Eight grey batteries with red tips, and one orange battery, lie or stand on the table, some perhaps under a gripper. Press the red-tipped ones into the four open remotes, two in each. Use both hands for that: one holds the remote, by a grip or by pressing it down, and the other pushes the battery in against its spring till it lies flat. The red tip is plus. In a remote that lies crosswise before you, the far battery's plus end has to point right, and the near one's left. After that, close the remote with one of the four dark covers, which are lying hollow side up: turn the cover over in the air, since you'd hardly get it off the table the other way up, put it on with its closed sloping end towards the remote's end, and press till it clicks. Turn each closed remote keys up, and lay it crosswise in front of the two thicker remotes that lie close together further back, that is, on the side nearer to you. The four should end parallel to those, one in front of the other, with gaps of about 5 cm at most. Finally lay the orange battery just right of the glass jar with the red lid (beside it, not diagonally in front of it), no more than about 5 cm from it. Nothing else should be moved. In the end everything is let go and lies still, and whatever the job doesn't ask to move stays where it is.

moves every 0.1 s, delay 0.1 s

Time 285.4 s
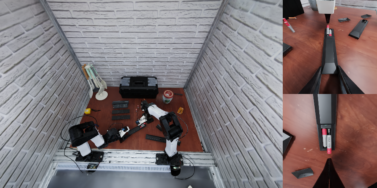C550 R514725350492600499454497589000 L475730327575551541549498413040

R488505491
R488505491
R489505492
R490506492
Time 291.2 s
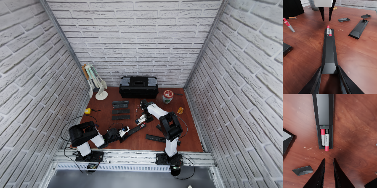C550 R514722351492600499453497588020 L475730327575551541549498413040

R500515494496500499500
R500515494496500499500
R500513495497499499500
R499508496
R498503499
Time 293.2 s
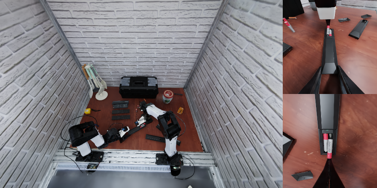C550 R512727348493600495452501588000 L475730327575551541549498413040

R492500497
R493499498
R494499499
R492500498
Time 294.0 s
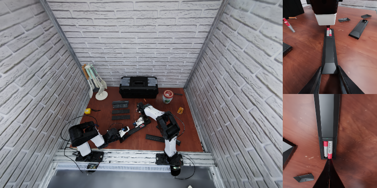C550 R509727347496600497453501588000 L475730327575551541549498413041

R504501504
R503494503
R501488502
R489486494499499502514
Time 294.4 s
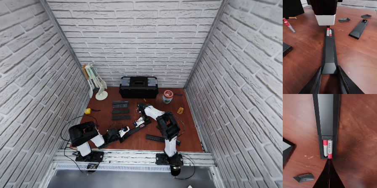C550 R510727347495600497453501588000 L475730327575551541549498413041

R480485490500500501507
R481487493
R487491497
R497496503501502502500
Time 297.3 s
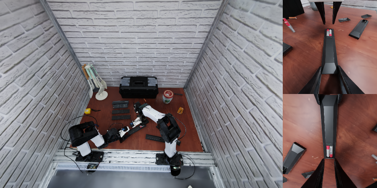C550 R504719343494600496453501588024 L475730328575551541549498413041

L500500500500500500520
L500500500500500500515
hold
hold
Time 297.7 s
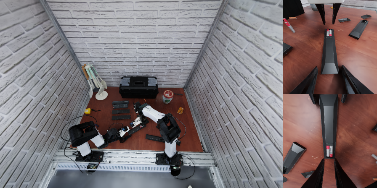C550 R504719343494600496453501588024 L475730328575551541549498413060

hold
R500492501
R500483501
R500484500499513500500 L499492499500500500510
R501490498497526499500 L500483500500500500510
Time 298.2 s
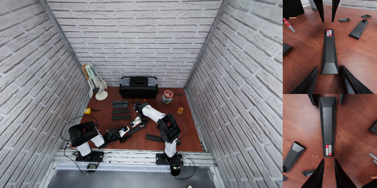C550 R503717344493600496454500589024 L475729328575551541549498413062

R503496496496540498500 L499469500500501499506
R502497497495549498500 L498463499499502499500
R501497498496551498500 L496469497497503501500
R501497499496555498500 L492474496496507501500
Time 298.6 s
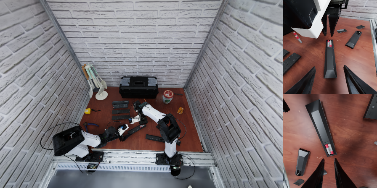C550 R503716343494600495487504599024 L477715329579543543549499413070

R501497499496558498500 L490478495496511500500
R501497500496553498500 L491482494496513499500
R500497500496558498500 L494476492498517495500
R500497500496564498500 L497470491499520491500
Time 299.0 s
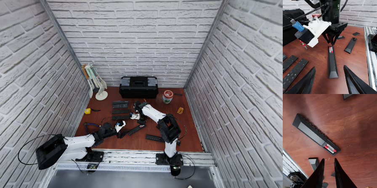C550 R502716343495600495538507592024 L473705331583538540544497410070

R500496501497552498500 L499474490499518492500
R500497501497555498500 L500467489501520490500
R499497501497560498500 L500462489501522488500
R499497502498550499500 L499468492501518490500
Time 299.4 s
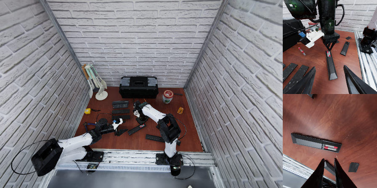C550 R502716343495600494580508559024 L471696331591530529532495405070

R499497502497555499500 L499463491502520488500
R499497502497560498500 L499460488502522486500
R499497502498550499500 L498466490502518488500
R499497502497556498500 L499460492503519487500
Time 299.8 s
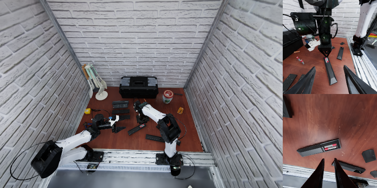C550 R502716344495600494599506510024 L469686332597518517518495402070

R499497502497562498500 L499456491502521486500
R499497502498550499500 L499464494501516488500
R499497502497555499500 L504470492501514490500
R499497501497561498500 L510478490501512493500
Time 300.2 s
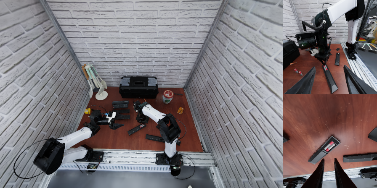C550 R502716344494600494591502459024 L469676333600506504504497400070

R499497501497563498500 L512484493500509495500
R499497502497559498500 L513487495500506497500
R507498498498544499535 L509491495499504498500
R515498494500531499535 L505494497498503499500
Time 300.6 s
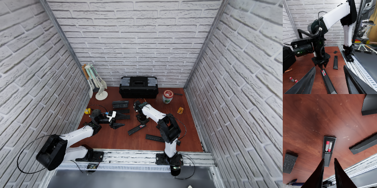C550 R502716345494600494556498417032 L471672331600501497497499400070

R529499487500524499519 L502496500
R538501483501522498500 L502497500
R543502485501521497500 L502497500
R543504485502520497500 L502497499
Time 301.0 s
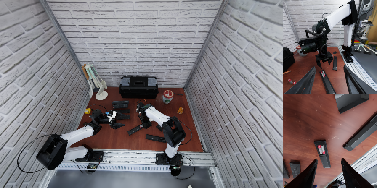C550 R510715340494600494534496406059 L472672331600501496497498400070

R544505486502519496500 L501498499
R545506485502519496500 L501500498
R545505485502518495500 L500501498
R546506484502518495500
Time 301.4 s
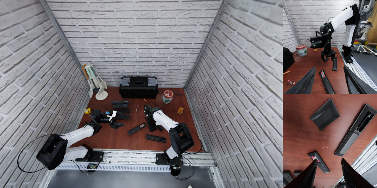C550 R523716334495600495515496401059 L472671331600500496496497400070

R546506483501518494500
R546507483501518494500
R546507481500517494500
R547507479499517494500
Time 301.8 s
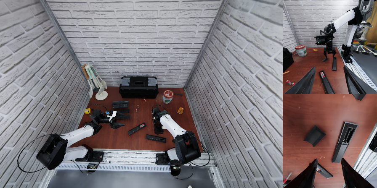C550 R536717330496600497496497400059 L472671331600500495495497400070

R547507478499517494500
R547507476498516494500
R546507474497515494500
R546507473497514494500
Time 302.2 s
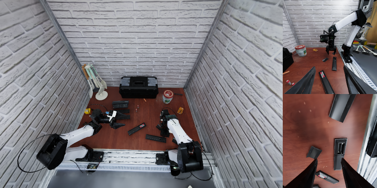C550 R550717325499600499475499403059 L472671331600500495495497400070

R546508473497513494500
R545508472496512494500
R543508473496511494500
R538508475496509495500
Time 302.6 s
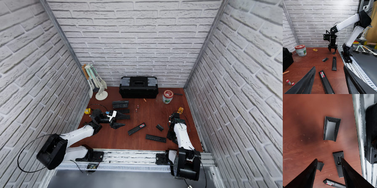C550 R565718318502600499456500410059 L472671331600501495495497400070

R532508477496506496500
R527507481496504496500
R520507486497502497500
R516509489498501497500
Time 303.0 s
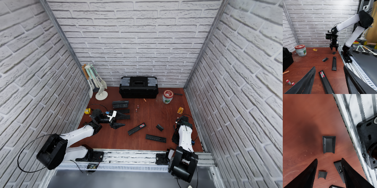C550 R574719313504600497445499416059 L472671331600501495495497400070

R514511490498500497500
R512512490498500497500
R512512492498500497500
R511512492498501497500
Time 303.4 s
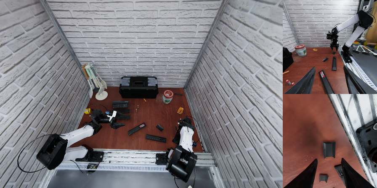C550 R577721311504600497443500418059 L472671331600501495495497400070

R510510493497500497500
R507511494497500498500
R506513495497499498500
R505512494497499498500
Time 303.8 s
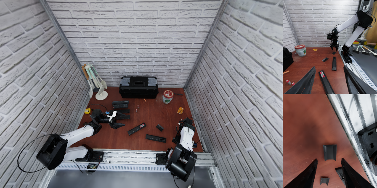C550 R579722311505600497442500419059 L472671331600501495495497400070

R505509494497499498500
R505507494498500498500
R504506494
R504506494497500498500
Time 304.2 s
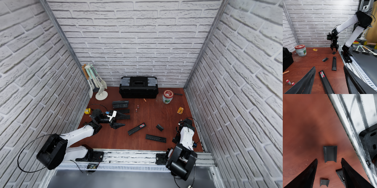C550 R579723311505600497442500418059 L472671331600501495495497400070

R504506494497499498500
R503505495
R503503496
R502501498
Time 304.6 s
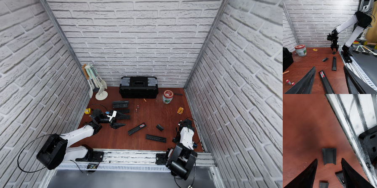C550 R580725310506600495442500418059 L472671331600501495495497400070

hold
hold
hold
hold
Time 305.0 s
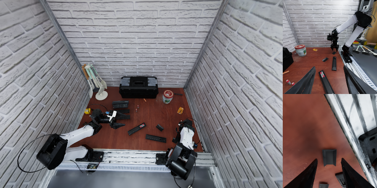C550 R580725309507600495443500418059 L472671331600501495495497400070

R502505498500499501500
R505511497
R504510497
R503505501
R502500504502498500500
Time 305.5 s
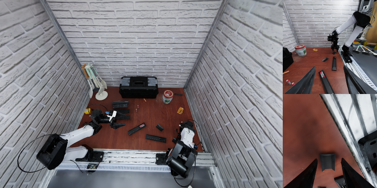C550 R581728308506600493443498418059 L472671331600501495495497400070

R502499504
R501505503
R500510503
R499512502
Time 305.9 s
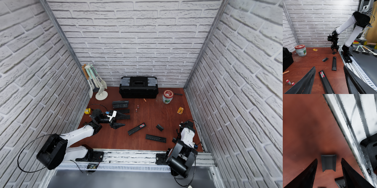C550 R582729308507600493444498417059 L472671331600501495495497400070

R499511502
R501507504
R501504505
R500502504
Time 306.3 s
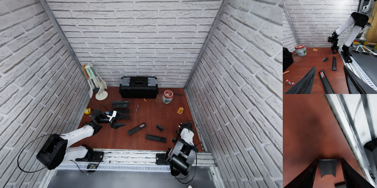C550 R581732308506600493444498417059 L472671331600501495495497400070

R500501504
R500501503502500500470
R500501503502500500470
R499501502501500500484
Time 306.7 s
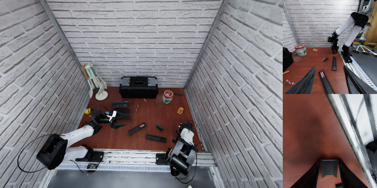C550 R582732308507600494444499417043 L472671331600501495495497400070

R498501500501500501491
R498501501501500501491
R498501500501500501491
R498496500
R498492501
R498485500
R499479500
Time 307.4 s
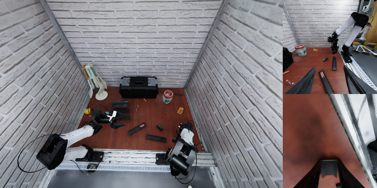C550 R582732308507600495444500417039 L472671331600501495495497400070

R500469506502498500490
R502462512504496499490
R500470522507490499490
R497480529510486500490
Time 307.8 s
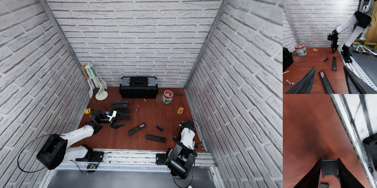C550 R582725311508600499445504417039 L472671331600501495495497400070

R493490535512482500490
R495492542515481499490
R496492547518480498490
R495492549519480497490
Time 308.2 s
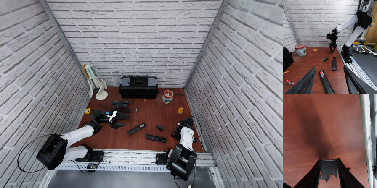C550 R579722319506599510459512410039 L472671331600501495495497400070

R493490549519479497490
R491490548519479497490
R489490547519479497490
R487489546519479497490
